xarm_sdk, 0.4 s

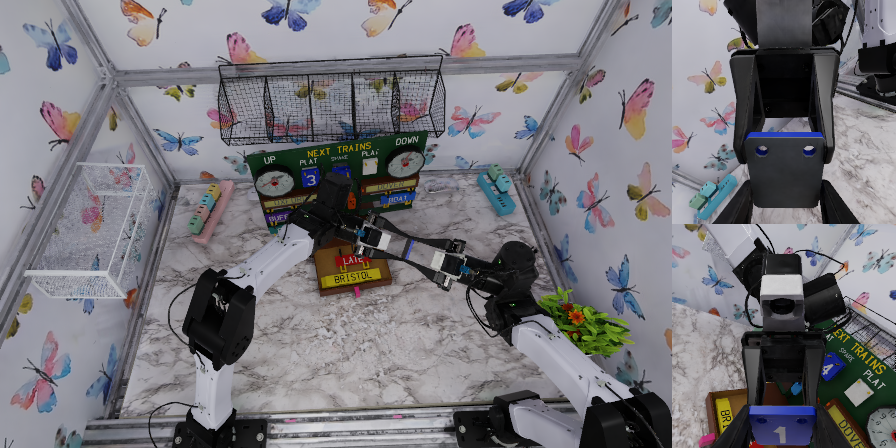R 291 -116 288, 43 90 0, 76 -37 53, 43. L 317 -100 263, -33 -93 -18, -75 37 -54, 44. Camera -89 36 945, 57 0 -82, -3 -100 -2
right.set_servo_cartesian([291.5, -115.8, 288.3, 89.9, -58.0, 154.5])
right.set_gripper_position(391)
left.set_servo_cartesian([317.3, -100.1, 262.9, -108.4, -55.2, 175.8])
left.set_gripper_position(394)

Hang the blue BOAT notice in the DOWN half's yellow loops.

right.set_servo_cartesian([290.4, -115.8, 288.2, 89.9, -58.0, 154.5])
right.set_gripper_position(286)
left.set_servo_cartesian([317.3, -100.1, 262.9, -108.3, -55.2, 175.9])
left.set_gripper_position(522)
